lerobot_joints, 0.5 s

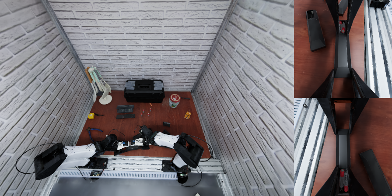R joints 54 84 35 -16 -24 -43, 127 -28 35, -9 55 -83, 98 18 1, 20. L joints -48 65 7 10 20 22, 109 80 14, 13 -70 -70, -98 -19 0, 40. Camera -112 -102 932, 63 2 -77, 3 -100 -1
{"right_j1.pos": 53.8, "right_j2.pos": 84.3, "right_j3.pos": 35.5, "right_j4.pos": -16.2, "right_j5.pos": -24.0, "right_j6.pos": -43.0, "right_grip.pos": 21, "left_j1.pos": -48.1, "left_j2.pos": 65.2, "left_j3.pos": 6.9, "left_j4.pos": 9.6, "left_j5.pos": 19.9, "left_j6.pos": 21.7, "left_grip.pos": 43}

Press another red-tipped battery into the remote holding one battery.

{"right_j1.pos": 54.8, "right_j2.pos": 85.3, "right_j3.pos": 36.3, "right_j4.pos": -14.5, "right_j5.pos": -25.1, "right_j6.pos": -41.3, "right_grip.pos": 21, "left_j1.pos": -48.1, "left_j2.pos": 65.2, "left_j3.pos": 6.9, "left_j4.pos": 9.6, "left_j5.pos": 19.9, "left_j6.pos": 21.7, "left_grip.pos": 32}
